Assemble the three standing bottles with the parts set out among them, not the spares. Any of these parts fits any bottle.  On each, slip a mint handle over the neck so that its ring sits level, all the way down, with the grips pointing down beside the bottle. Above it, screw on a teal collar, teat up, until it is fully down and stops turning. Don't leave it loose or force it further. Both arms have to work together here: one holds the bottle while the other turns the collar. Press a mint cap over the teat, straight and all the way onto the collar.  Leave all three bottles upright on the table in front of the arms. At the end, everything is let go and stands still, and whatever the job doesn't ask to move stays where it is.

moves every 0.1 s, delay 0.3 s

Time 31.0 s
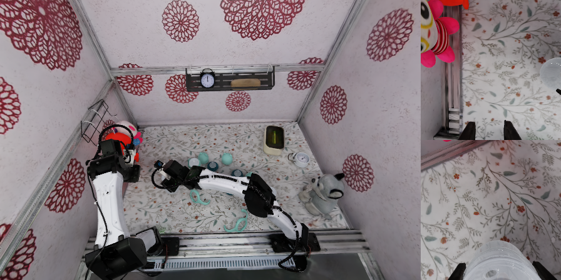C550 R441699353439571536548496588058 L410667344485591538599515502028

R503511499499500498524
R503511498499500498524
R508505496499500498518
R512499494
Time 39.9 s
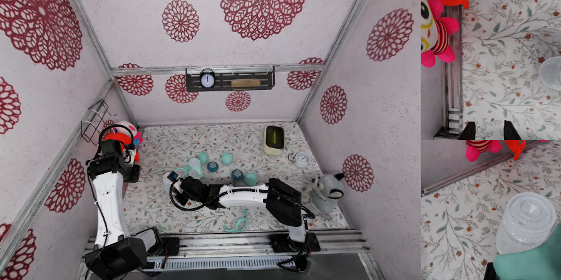C550 R451691339424551541549503587009 L410667344485591538599515501028

hold
R495502500500499500492
R490503499501498500492
R479506499502496500492
R470513499503494498492
R467525499503494496492
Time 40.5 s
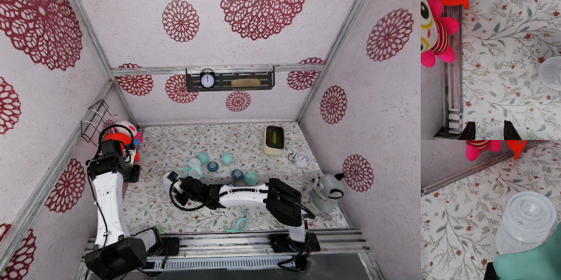C550 R450690339424550541549503587009 L410667344485591538599515501028

R469535496502494493492
R477536494500495493492
R481532495500496494492
R488530496500497495492
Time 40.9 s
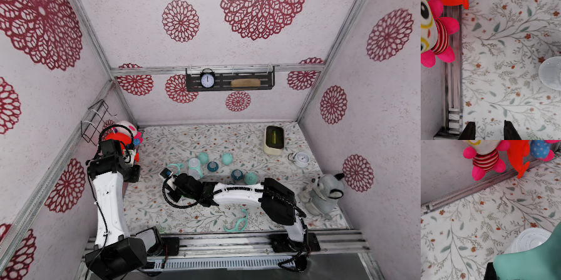C550 R441687340421545541546501589009 L410667344485591538599515501028

R491531497500498496492
R495538496499498496492
R495542497499498497492
R497545498499498497492
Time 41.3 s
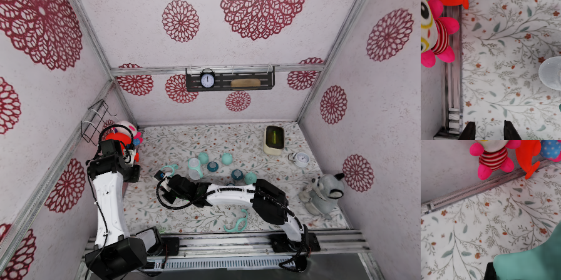C550 R437689340420546540544499590009 L410667344485591538599515501028

R499549498499498496492
R502550499499498495492
R503549499499499494492
R503542499499499494492
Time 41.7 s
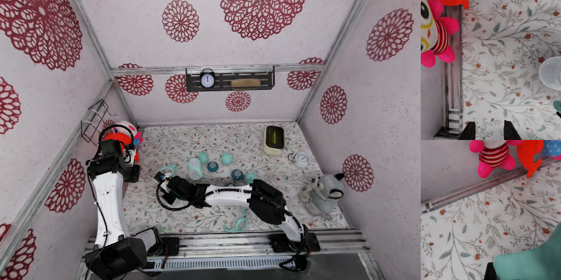C550 R436693340420545540544500590009 L410667344485591538599515501028

R502536498499499495492
R503533499499499495492
R503533498499499495492
R503533498498499495492
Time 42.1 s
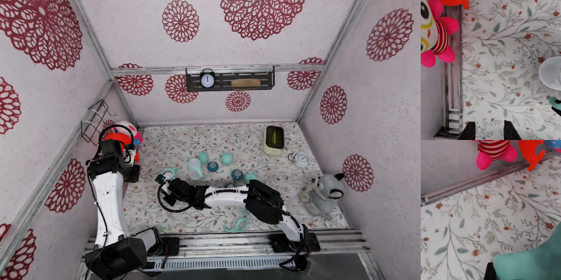C550 R436697340421546539544499590009 L410667344485591538599515501028

R503533498498499495492
R503531498498499495492
R502521498499499497492
R500507499
hold
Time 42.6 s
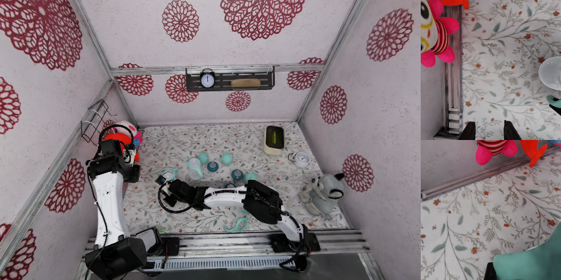C550 R436703340422549539544499590009 L410667344485591538599515501028

hold
hold
R500501500500500500514
R500501500500500500507
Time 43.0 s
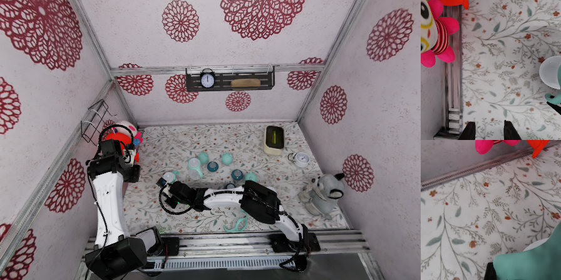C550 R436705340422549538543498590009 L410667344485591538599515501028

R500500499500500499519
R500500500500500500512
R500499500500500500508
hold
R503498500
